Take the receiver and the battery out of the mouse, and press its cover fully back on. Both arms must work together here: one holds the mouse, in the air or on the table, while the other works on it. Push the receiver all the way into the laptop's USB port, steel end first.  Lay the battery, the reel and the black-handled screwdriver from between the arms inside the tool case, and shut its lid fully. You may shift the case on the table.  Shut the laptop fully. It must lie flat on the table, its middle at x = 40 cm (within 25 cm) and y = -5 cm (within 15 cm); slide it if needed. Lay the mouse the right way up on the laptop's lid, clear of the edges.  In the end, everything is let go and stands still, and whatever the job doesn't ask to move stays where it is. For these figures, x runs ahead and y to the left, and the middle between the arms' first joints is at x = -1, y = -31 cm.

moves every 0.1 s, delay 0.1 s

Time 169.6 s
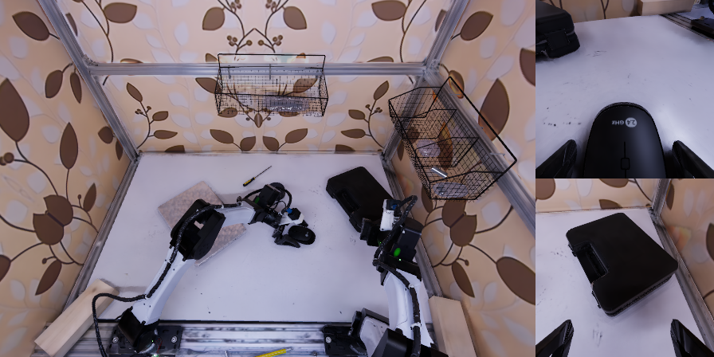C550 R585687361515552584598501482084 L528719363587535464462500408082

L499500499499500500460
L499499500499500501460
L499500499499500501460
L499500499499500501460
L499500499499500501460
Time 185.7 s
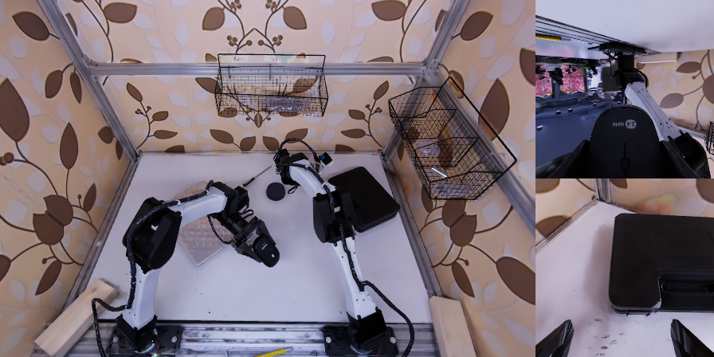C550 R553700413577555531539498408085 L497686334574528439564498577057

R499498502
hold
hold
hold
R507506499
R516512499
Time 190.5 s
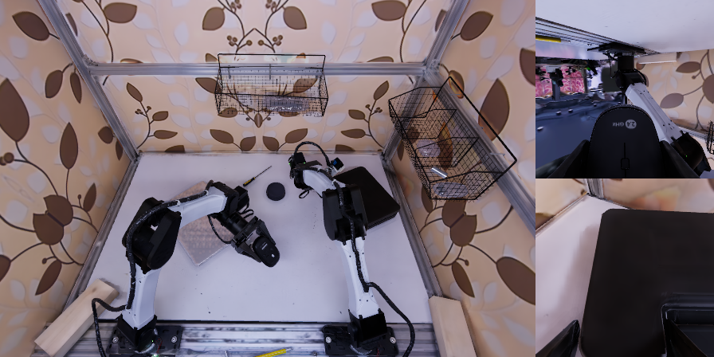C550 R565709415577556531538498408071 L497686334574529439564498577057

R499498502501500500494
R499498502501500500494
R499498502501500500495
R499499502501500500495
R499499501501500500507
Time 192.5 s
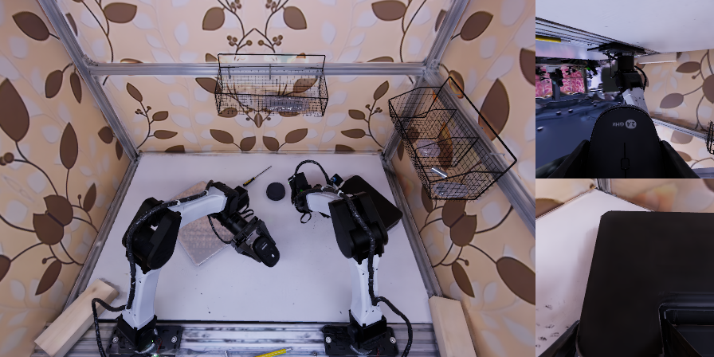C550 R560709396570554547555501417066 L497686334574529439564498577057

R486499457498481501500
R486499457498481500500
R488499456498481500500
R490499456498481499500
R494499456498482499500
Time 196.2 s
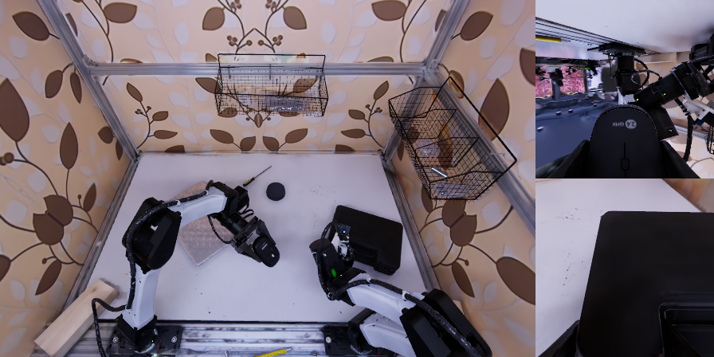C550 R555708352533555577592501460066 L497686334574529439564498577057

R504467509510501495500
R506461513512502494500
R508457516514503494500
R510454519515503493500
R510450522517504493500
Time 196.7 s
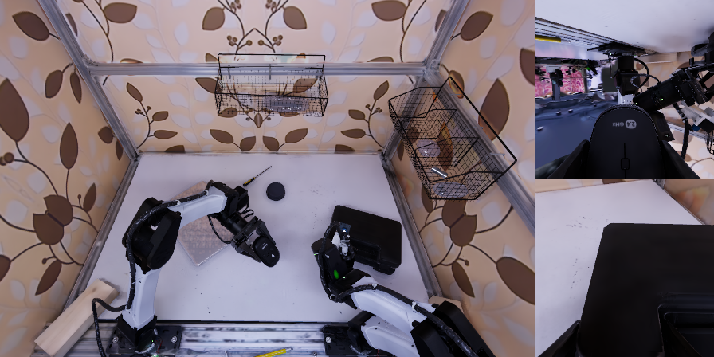C550 R554704352531552580593500464066 L497686334574529439564498577057

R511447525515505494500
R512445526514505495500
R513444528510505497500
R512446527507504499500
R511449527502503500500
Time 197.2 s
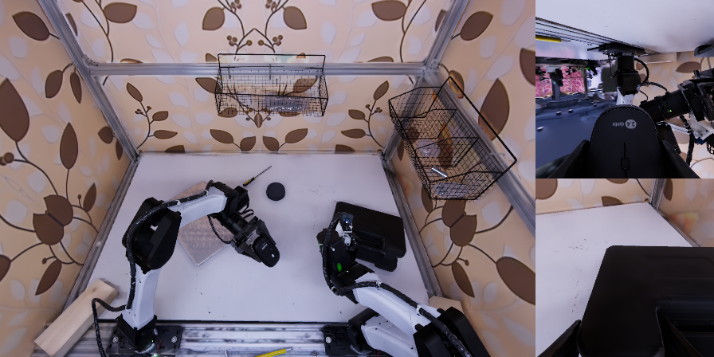C550 R557695358534546582593499462067 L497686334574529439564498577057

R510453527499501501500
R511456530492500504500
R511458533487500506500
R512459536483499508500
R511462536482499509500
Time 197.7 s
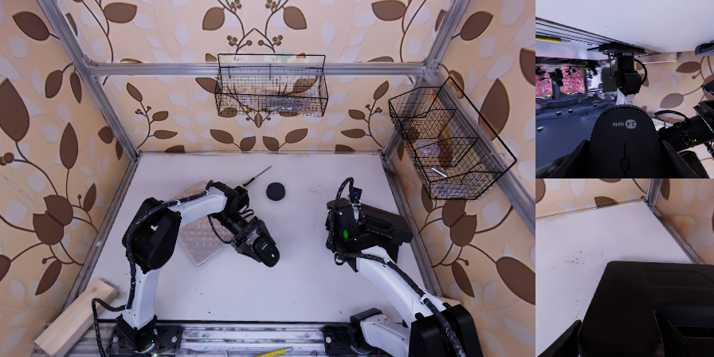C550 R562683368534559573591499459067 L497686334574529439564498577057

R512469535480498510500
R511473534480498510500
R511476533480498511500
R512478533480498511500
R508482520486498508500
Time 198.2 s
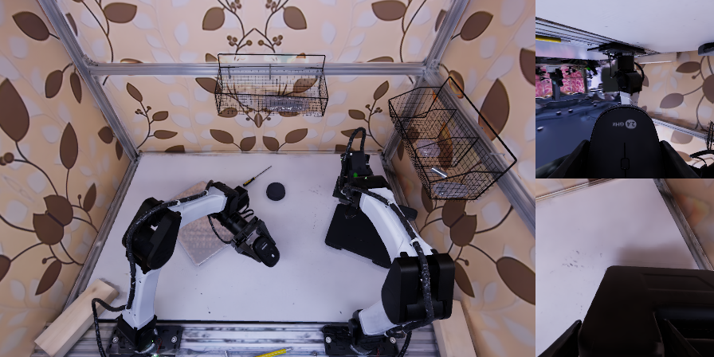C550 R567676384526582551591497458067 L497686334574529439564498577057

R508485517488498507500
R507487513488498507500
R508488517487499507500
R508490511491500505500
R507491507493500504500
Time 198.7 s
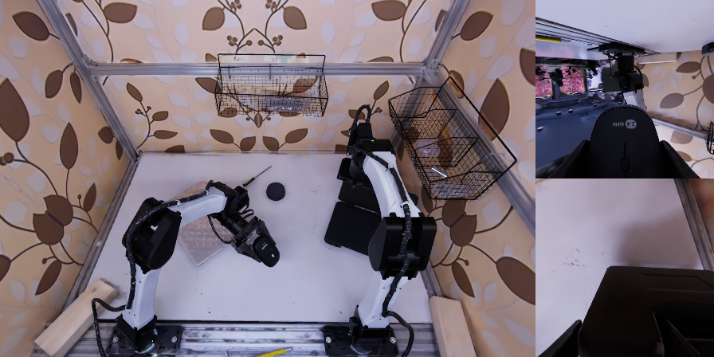C550 R570675393518592534592497460066 L497686334574529439564498577057

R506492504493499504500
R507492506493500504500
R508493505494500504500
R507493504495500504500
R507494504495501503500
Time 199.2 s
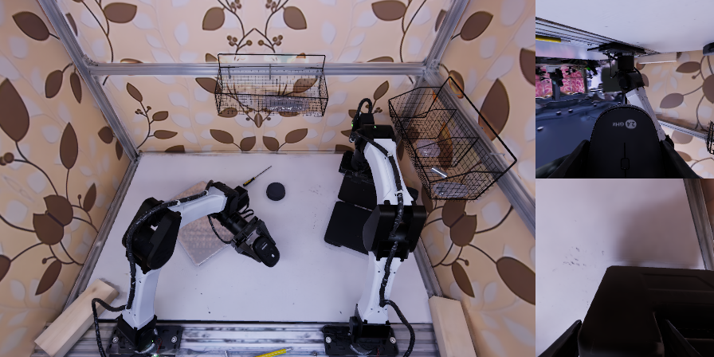C550 R571675397514596525592497461066 L497686334574529439564498577057

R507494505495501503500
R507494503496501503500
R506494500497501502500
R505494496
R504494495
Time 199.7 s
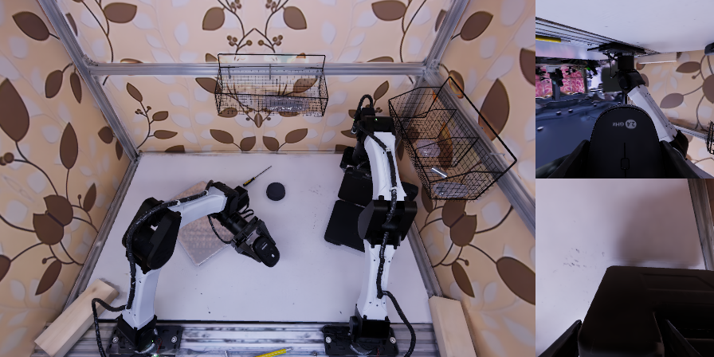C550 R572675400511597520592497461066 L497686334574529439564498577057

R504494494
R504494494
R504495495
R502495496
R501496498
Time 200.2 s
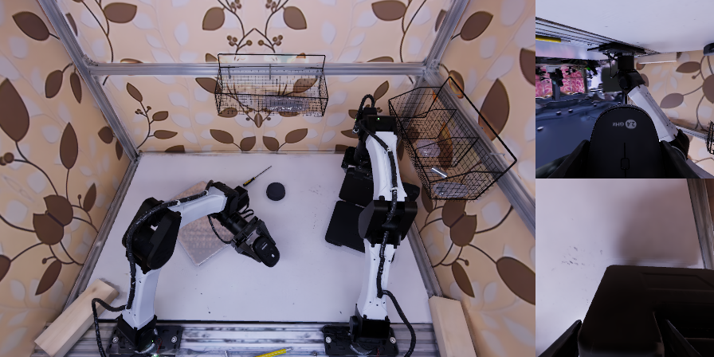C550 R573674399511598518592497460066 L497686334574529439564498577057

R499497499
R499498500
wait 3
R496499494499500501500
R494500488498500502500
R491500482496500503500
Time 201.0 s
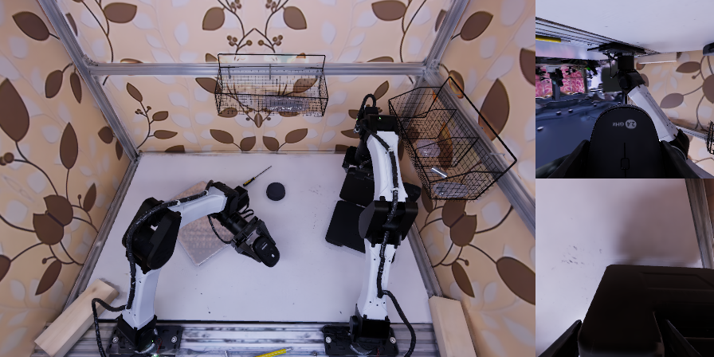C550 R573674399511598518592497460066 L497686334574529439564498577057

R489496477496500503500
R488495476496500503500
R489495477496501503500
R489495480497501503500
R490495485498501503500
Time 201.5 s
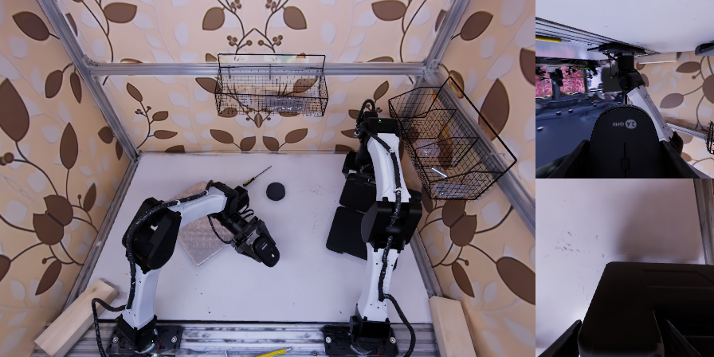C550 R572675393509599513592496461066 L497686334574529439564498577057

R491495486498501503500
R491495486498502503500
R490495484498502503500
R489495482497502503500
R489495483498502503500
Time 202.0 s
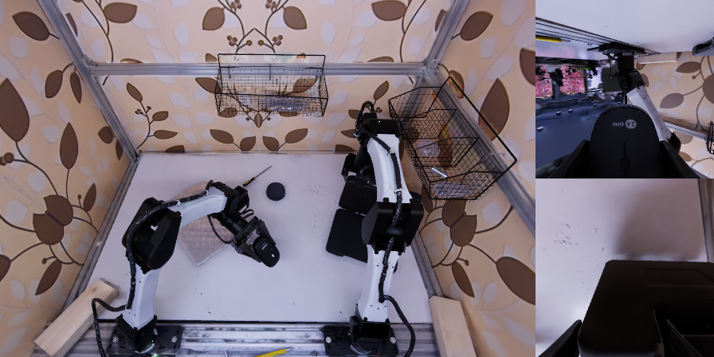C550 R571675390508599511592496462066 L497686334574529439564498577057

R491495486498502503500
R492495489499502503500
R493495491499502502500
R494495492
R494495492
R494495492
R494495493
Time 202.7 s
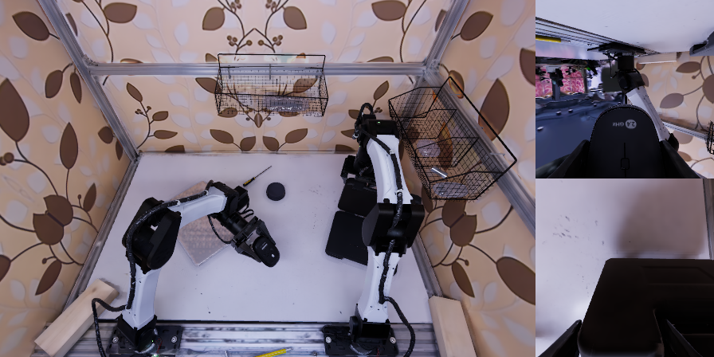C550 R570675388508599509592496462066 L497686334574529439564498577057

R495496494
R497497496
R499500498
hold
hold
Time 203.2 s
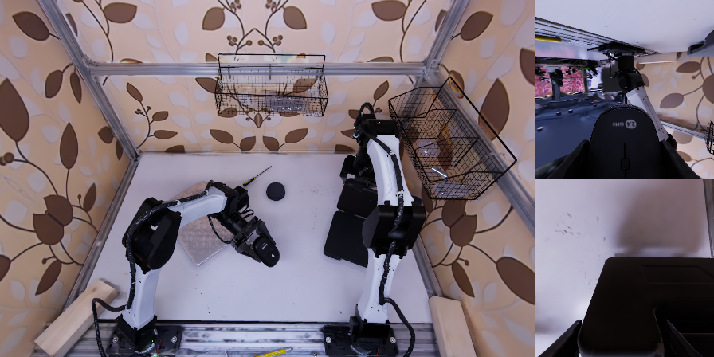C550 R569673386507599509592497460066 L497686334574529439564498577057

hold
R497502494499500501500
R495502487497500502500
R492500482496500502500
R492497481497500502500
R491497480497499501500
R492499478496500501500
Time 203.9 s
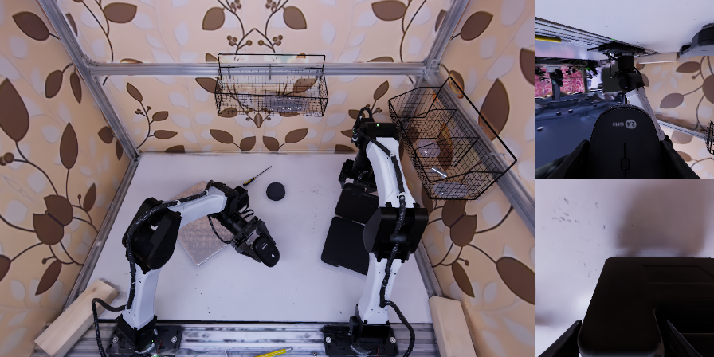C550 R566674381504600505592498460066 L497686334574529439564498577057

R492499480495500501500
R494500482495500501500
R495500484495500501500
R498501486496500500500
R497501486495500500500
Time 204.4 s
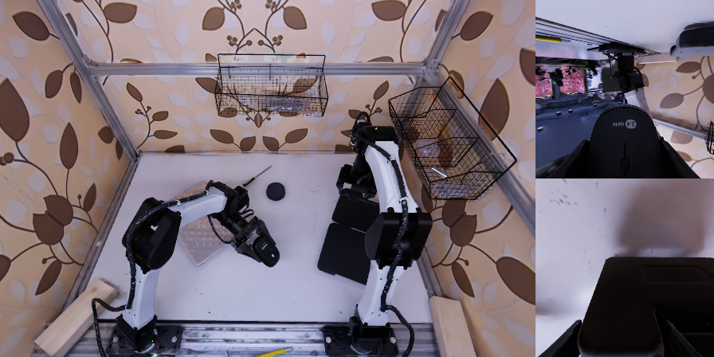C550 R564674375503600502592498460066 L497686334574529439564498577057

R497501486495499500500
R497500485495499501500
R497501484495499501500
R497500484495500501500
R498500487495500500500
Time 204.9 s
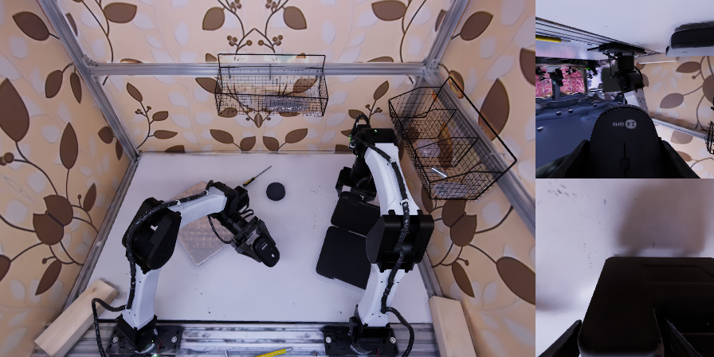C550 R562674373502600501592499460066 L497686334574529439564498577057

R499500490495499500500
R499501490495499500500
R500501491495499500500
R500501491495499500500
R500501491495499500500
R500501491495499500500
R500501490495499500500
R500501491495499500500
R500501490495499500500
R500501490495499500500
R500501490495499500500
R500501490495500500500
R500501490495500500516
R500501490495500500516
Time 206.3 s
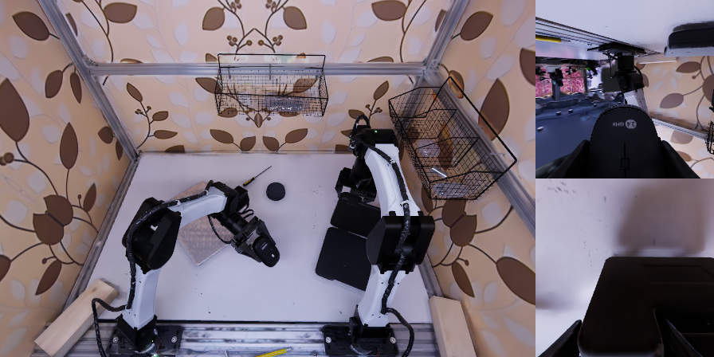C550 R562674372501600501592500460069 L497686334574529439564498577057

R500501491495500499509
R501501491496500499500
R501502491496500499500
R502502491495500499500
R502496492499500497500
R502490492503500496500
R502484493507500495500
